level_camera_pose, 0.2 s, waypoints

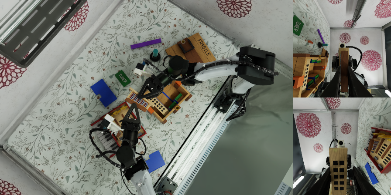R -21 761 147, -77 1 -63, 1 100 -1, 46. L -48 754 104, 13 0 99, 0 -100 0, 16. Camera 985, 0 98 19, 100 0 0
R495690287423501437501600499046 L488688276513500599500400500016

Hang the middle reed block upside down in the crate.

R495690287422500437500600500046 L488689276513500599499400501000
